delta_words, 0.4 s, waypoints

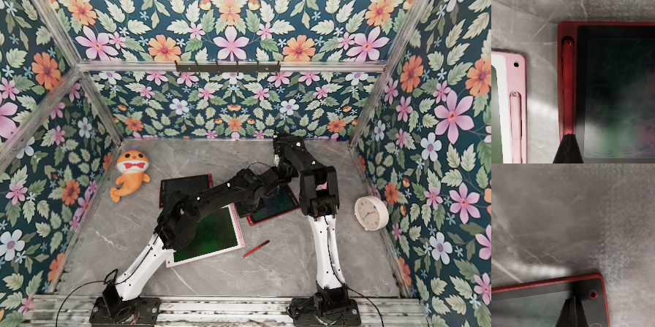R 150 875 602, 0 100 1, 98 0 18, 0. L 5 865 465, -7 98 17, 94 1 35, 0. Camera 898, 0 78 63, 100 0 0

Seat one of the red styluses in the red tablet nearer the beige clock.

R down 12 near 2 tipnear 1 tipright 1 L right 2 down 14 near 4 tipnear 1
